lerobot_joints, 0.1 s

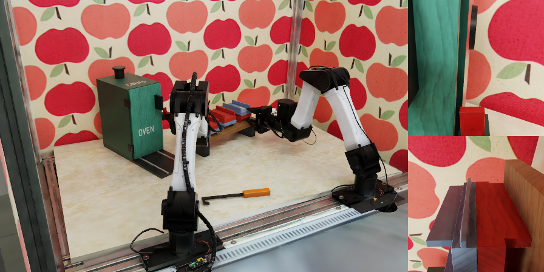R joints 7 126 50 76 -11 90, 523 -209 106, 95 30 0, 1 -1 -100, 45. L joints -31 127 71 58 -50 -5, 536 133 150, 95 33 0, 32 -94 10, 10. Camera -699 577 632, 83 -40 -40, -43 -90 0
{"right_j1.pos": 6.7, "right_j2.pos": 125.8, "right_j3.pos": 50.0, "right_j4.pos": 76.2, "right_j5.pos": -11.2, "right_j6.pos": 89.9, "right_grip.pos": 49, "left_j1.pos": -30.9, "left_j2.pos": 127.4, "left_j3.pos": 70.8, "left_j4.pos": 57.5, "left_j5.pos": -49.9, "left_j6.pos": -5.4, "left_grip.pos": 11}

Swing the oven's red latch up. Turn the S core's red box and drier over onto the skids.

{"right_j1.pos": 6.7, "right_j2.pos": 125.8, "right_j3.pos": 50.0, "right_j4.pos": 76.2, "right_j5.pos": -11.2, "right_j6.pos": 89.9, "right_grip.pos": 50, "left_j1.pos": -31.5, "left_j2.pos": 127.6, "left_j3.pos": 71.3, "left_j4.pos": 56.0, "left_j5.pos": -51.1, "left_j6.pos": 10.3, "left_grip.pos": 0}
